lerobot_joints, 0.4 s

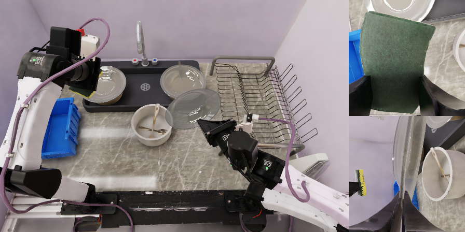R joints 56 41 32 -9 36 84, 220 -108 257, 93 30 -21, -11 -34 -94, 4. L joints -10 85 105 -71 -11 6, 334 281 327, 65 8 -75, -14 -97 -22, 53. Camera -121 9 860, 51 -3 -86, -2 -100 2
{"right_j1.pos": 55.5, "right_j2.pos": 40.6, "right_j3.pos": 31.8, "right_j4.pos": -8.9, "right_j5.pos": 36.0, "right_j6.pos": 83.7, "right_grip.pos": 5, "left_j1.pos": -10.4, "left_j2.pos": 85.3, "left_j3.pos": 105.2, "left_j4.pos": -71.2, "left_j5.pos": -10.8, "left_j6.pos": 6.0, "left_grip.pos": 63}

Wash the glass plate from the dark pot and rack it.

{"right_j1.pos": 47.8, "right_j2.pos": 41.2, "right_j3.pos": 41.5, "right_j4.pos": -32.4, "right_j5.pos": 43.1, "right_j6.pos": 91.8, "right_grip.pos": 0, "left_j1.pos": -10.9, "left_j2.pos": 84.5, "left_j3.pos": 106.7, "left_j4.pos": -69.3, "left_j5.pos": -10.3, "left_j6.pos": 7.4, "left_grip.pos": 36}
